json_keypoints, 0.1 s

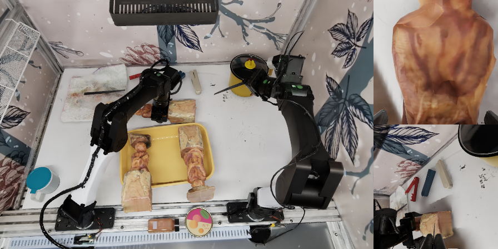R 401 -284 262, 71 41 -57, -19 -67 -72, 1. L 431 41 40, 15 9 -98, 98 -11 14, 90. Camera -129 -45 883, 50 -3 -86, -4 -100 1
{"right": {"points": [315.3, -333.3, 329.7, 402.6, -276.5, 269.3, 398.6, -290.6, 253.9]}, "left": {"points": [413.2, 30.0, 158.4, 484.7, 35.1, 47.7, 376.9, 47.6, 32.8]}}

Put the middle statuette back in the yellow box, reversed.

{"right": {"points": [315.3, -333.4, 329.7, 402.5, -277.0, 268.8, 398.8, -290.3, 254.4]}, "left": {"points": [417.1, 29.1, 145.6, 488.3, 33.1, 34.5, 380.0, 46.6, 20.1]}}
